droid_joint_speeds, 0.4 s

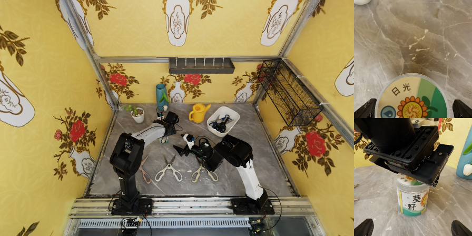R joints 42 130 44 85 -15 0, 345 64 85, 54 84 -2, 84 -54 -1, 86. L joints -29 107 75 -34 -24 -42, 413 166 92, 51 19 -84, 33 -94 -1, 86. Camera -126 69 888, 63 1 -77, 0 -100 -1

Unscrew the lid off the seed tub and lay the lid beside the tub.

[0.00, 0.00, 0.00, 0.00, 0.00, 0.00, 0.00, 0.21, 0.41, 0.78, -0.86, 0.52, 0.07, 0.00]
